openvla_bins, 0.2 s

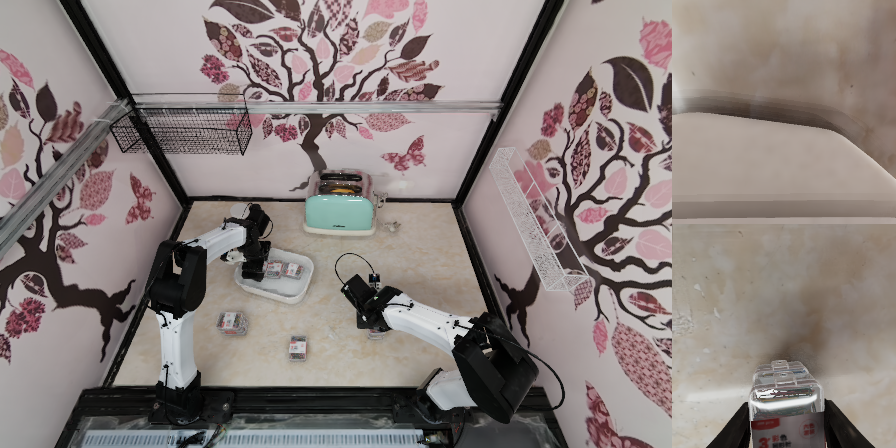R 118 276 853, 13 35 93, 99 -4 -12, 49. L -257 150 1001, 1 56 83, 7 -83 56, 83. Camera 890, 0 -64 -77

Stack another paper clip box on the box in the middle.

128 128 128 128 128 128 171 127 128 128 128 128 128 139
